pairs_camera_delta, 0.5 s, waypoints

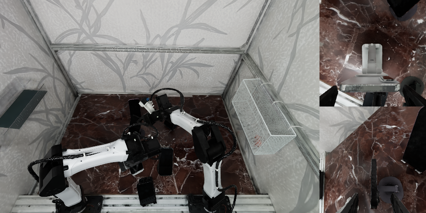R -106 77 889, -84 25 49, 41 -31 86, 48. L -129 253 758, -21 37 91, 87 -36 35, 95. Camera 886, 2 -64 -77

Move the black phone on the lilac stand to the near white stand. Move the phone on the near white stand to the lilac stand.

R: position x=-12 y=+4 z=+8 rotation rx=+0.1 ry=+0.2 rz=+0.1 grip=-1 | L: position x=-4 y=+2 z=+16 rotation rx=+0.7 ry=+0.7 rz=+0.0
